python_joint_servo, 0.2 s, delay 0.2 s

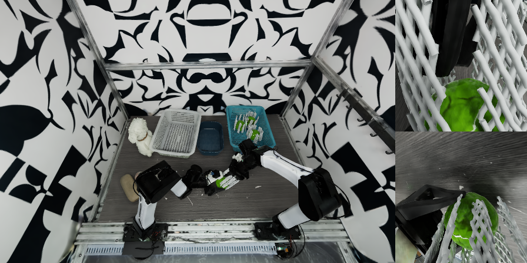R joints 24 89 58 -48 -35 42, 233 -97 96, -9 58 -81, -28 -79 -54, 33. L joints -45 113 33 57 34 13, 220 -60 40, 12 -93 -35, -99 -13 1, 67. Camera -127 63 907, 63 0 -78, -1 -100 0
right.servo_j([0.413, 1.552, 1.006, -0.838, -0.604, 0.737])
right.gripper.move(0.033)
left.servo_j([-0.785, 1.969, 0.576, 0.993, 0.597, 0.232])
left.gripper.move(0.067)

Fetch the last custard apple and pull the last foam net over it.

right.servo_j([0.434, 1.557, 0.997, -0.814, -0.591, 0.669])
right.gripper.move(0.034)
left.servo_j([-0.785, 1.969, 0.576, 0.995, 0.597, 0.232])
left.gripper.move(0.056)
